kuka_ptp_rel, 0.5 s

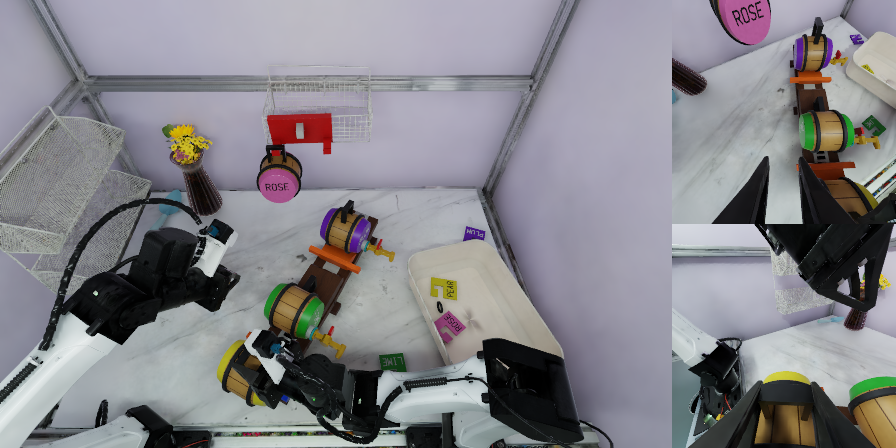R joints 81 80 36 37 18 5, 119 105 211, 46 87 -15, 88 -47 -6, 44. L joints -31 61 68 -53 -1 -1, 257 150 266, 60 -35 -71, -51 -86 0, 29. Camera -126 -55 884, 64 -1 -77, -2 -100 0

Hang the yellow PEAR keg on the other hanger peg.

R: PTP_REL {A1 0.16, A2 -4.67, A3 6.37, A4 -11.53, A5 0.20, A6 -0.01}
R: GRIP(0.0)
L: GRIP(29.9)
